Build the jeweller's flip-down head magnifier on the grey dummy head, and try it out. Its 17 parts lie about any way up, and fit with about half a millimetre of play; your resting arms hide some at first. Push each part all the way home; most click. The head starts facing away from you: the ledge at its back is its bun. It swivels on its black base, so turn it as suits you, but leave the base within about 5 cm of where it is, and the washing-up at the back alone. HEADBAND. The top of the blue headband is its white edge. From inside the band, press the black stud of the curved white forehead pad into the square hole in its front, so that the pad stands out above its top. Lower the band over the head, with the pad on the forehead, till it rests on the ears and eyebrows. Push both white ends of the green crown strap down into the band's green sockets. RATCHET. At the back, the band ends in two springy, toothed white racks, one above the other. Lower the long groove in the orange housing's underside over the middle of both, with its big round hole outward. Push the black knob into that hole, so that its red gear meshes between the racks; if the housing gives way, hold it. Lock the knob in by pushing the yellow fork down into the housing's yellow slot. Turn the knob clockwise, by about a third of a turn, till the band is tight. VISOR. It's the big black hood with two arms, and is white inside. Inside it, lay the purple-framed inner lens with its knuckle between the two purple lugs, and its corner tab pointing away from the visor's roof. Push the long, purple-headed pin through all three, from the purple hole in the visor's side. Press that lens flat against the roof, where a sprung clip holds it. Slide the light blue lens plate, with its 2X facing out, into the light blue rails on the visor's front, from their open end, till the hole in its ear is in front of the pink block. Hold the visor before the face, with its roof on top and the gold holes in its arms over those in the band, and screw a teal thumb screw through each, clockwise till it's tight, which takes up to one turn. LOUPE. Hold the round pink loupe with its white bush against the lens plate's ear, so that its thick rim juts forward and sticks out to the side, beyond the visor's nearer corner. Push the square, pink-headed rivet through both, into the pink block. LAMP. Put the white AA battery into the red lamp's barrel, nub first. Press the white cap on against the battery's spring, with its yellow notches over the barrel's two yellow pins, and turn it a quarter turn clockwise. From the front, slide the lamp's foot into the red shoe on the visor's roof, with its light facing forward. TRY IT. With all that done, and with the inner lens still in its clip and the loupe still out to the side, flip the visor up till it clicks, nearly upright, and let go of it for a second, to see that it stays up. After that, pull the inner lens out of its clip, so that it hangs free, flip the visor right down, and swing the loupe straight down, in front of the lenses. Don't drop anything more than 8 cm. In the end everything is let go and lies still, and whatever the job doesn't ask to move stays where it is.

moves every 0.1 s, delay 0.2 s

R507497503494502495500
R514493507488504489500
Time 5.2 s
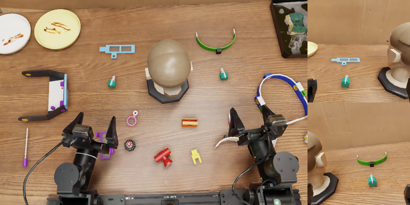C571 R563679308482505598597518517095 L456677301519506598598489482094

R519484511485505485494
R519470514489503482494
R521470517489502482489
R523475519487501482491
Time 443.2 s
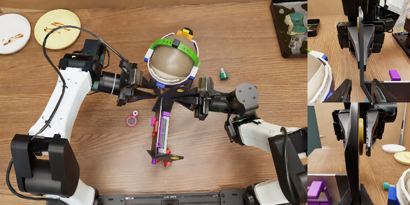C571 R507673314401495512511503599005 L496667314595529490490500401023

hold
hold
hold
hold
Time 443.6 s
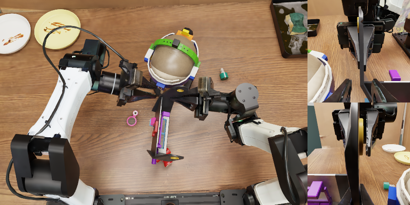C571 R507673314401495512511503599005 L496667314595529490490500401023

hold
hold
L506501500
L511502499499500501500
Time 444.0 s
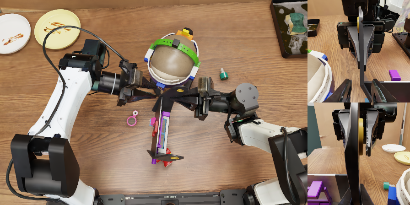C571 R507673314401495512511503599005 L496667314595529490490500401023

L514503496497500501500
L514503494495500502500
L512504495494500502500
L511505497495500502500
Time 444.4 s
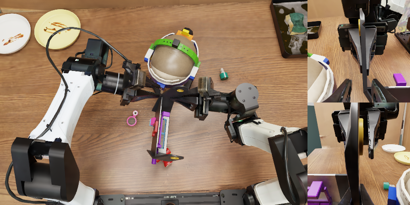C571 R507673314401495512511503599005 L499667314595529491490503401023

L511505497495500502500
L511505497496500502500
L509504497497500502500
L506503497497500502500
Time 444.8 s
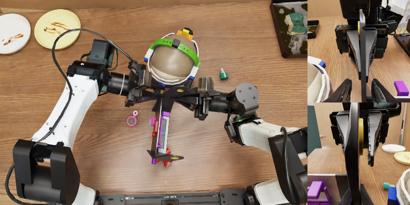C571 R507673314401495512511503599005 L502667314595529490490500401023

L504503498497500502500
L503503499
L503502499
L503502499
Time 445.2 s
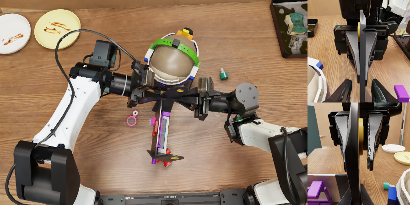C571 R507673314401495512511503599005 L503668313595529490490498401023

L502502500
hold
hold
hold
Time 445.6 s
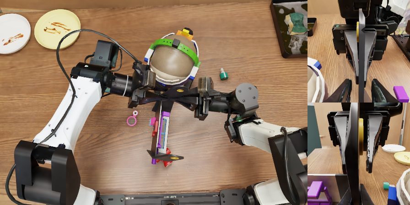C571 R507673314401495511511503599005 L504668313595530489490497401023

hold
L503502500
L505503500
L505505499
L502505498
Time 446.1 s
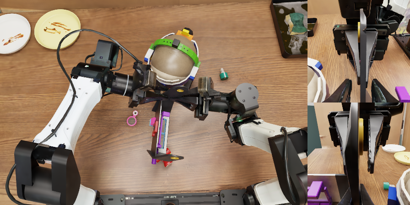C571 R507673314401495511511503599005 L504668313595530490490498401023

L501503498
L500502499
L500502498
L499502498
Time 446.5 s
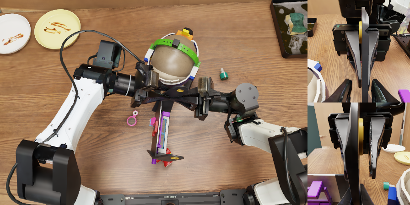C571 R507673314401495511511503599005 L505669314595530489489498401023

L499502498
hold
hold
hold
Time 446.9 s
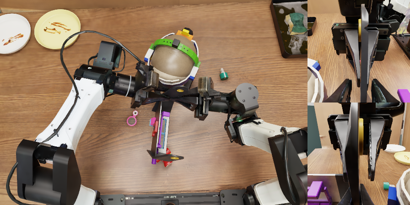C571 R507673314401495511511503599005 L505670313595530489490497401023

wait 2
L500499500501499500477
L500499500501499500477
L500499500500500500495
hold
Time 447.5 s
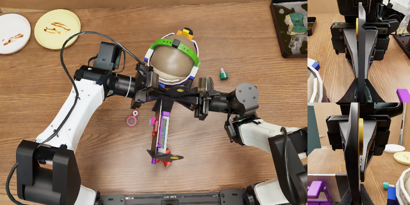C571 R507673314401495512512503599005 L505670313595530489490497401006

L500499502
L500499502
L500499502
L500499502
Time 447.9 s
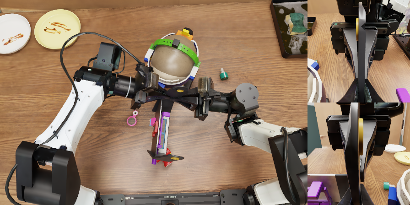C571 R507673314401495511511503599005 L505670313595530489490497401005

L500498503
L500499503
L500499503
L500499503
L500499503
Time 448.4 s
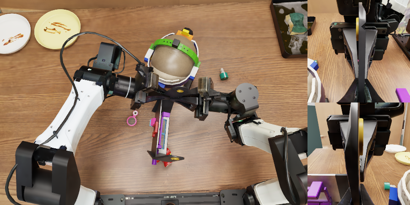C571 R507673313401495511511503599005 L505670312595531489490497401005

L500499503
L500499503
L501499502
hold
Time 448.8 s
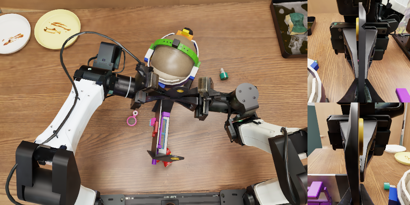C571 R507673313401495511511503599005 L505670313595531489489497401005

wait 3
R500501500500500500515
R500501499500500500515
R500501499500500500510
L499502495497500499496
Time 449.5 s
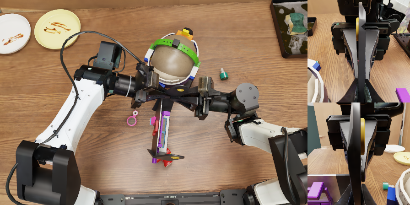C571 R507673314401495512512503599013 L506669314595531490490499401005

L499502495497500499496
R500502499 L499502495497500499496
R506502498 L499502495497500499496
R511503498 L500502495
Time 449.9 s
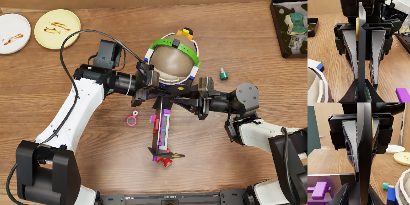C571 R507672314401495512512502599019 L506669314595531490490500401005

R516504497 L500501495
R519505497 L500499497
R517505496 L500498498
R514504496 L500497498
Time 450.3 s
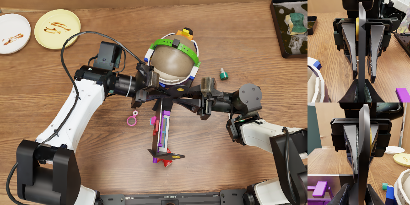C571 R509672314401494511511501599019 L506670314595531490490497401005

R513503496 L500497499
R513503496 L500497499
R513503496 L500497499
R512503497 L500497499
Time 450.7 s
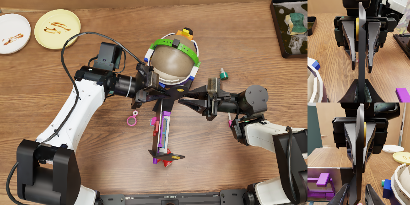C571 R513673313401494511511501599019 L506670313595530489490496401005

R509502497 L500498500
R506503498
R505503498
R505502499
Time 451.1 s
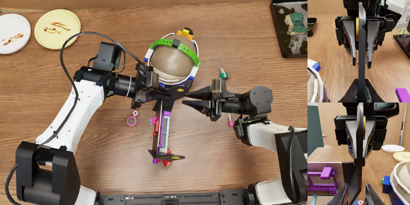C571 R515673313401494510510501599019 L506669313595530490490497401005

R505503499
R504503499
R503502499
hold
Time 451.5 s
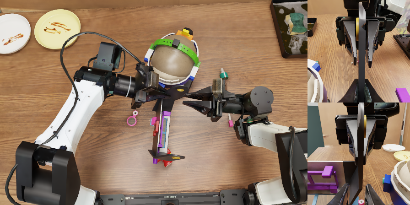C571 R516673312401495510510502599019 L506669313595530490490497401005

hold
hold
hold
hold
